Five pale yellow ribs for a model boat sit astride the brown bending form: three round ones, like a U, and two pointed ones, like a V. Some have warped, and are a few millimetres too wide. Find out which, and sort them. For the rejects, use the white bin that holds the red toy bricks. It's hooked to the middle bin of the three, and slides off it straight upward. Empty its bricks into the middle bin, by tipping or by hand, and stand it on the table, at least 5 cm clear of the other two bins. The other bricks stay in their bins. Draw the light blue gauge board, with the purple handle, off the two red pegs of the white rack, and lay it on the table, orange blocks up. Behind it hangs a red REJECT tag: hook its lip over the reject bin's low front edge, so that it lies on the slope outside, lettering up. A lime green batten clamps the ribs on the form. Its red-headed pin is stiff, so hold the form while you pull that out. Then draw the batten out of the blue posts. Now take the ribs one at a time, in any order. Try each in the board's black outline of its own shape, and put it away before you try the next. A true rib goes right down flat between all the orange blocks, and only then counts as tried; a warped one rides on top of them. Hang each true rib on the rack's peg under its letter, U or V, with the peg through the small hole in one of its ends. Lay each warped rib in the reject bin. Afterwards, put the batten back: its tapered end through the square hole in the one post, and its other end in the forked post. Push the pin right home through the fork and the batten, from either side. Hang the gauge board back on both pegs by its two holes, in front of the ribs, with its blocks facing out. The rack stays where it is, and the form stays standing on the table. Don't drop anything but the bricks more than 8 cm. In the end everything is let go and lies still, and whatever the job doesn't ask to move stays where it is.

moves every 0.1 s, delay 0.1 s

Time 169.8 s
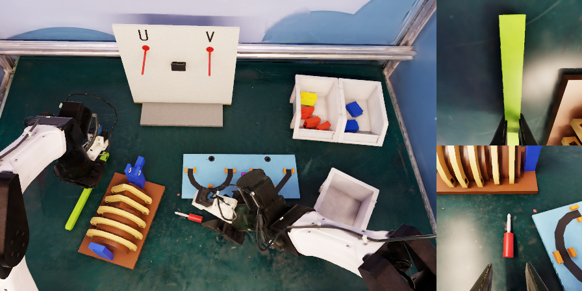C561 R501702314429568521528501596034 L427709337499600499596501471013

L498502503
L499502502
L498501502
L498501501
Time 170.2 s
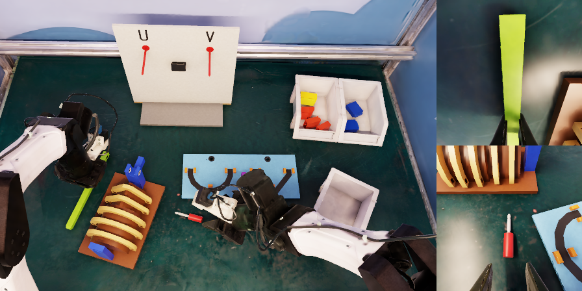C561 R501702314429568521528501596034 L427710337499600500596501472013

L498501501
hold
hold
hold
hold
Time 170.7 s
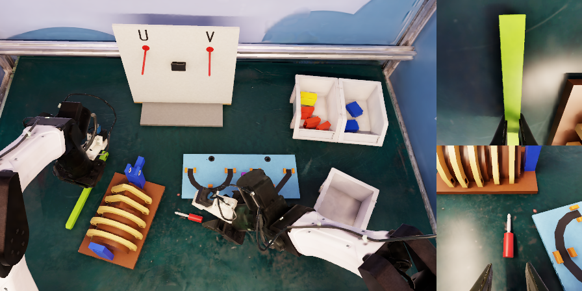C561 R501702314429568521528501596034 L426710338499600500596500472013

L500500500500500500523
L500500500500500500523
L500500500500500500519
hold
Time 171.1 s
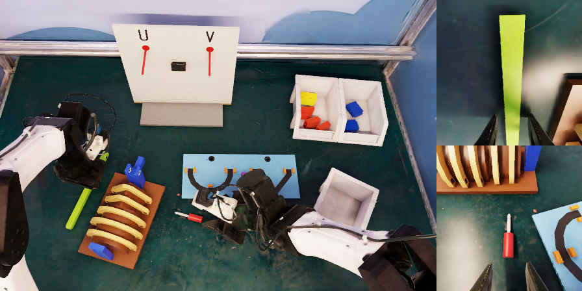C561 R501702314429568521528501596034 L426710338500600500596500472034

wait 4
L501486499
L503473499
L505454490500494500500
L506438484502488500500
L508431474503481500500
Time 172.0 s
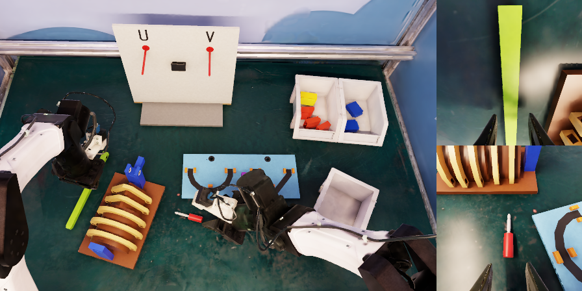C561 R501702314429568521528501596034 L426706336500600497596500474035

L510431467503476500500
L513443467502473500500
L513453470500471500500
L514465478500470500500
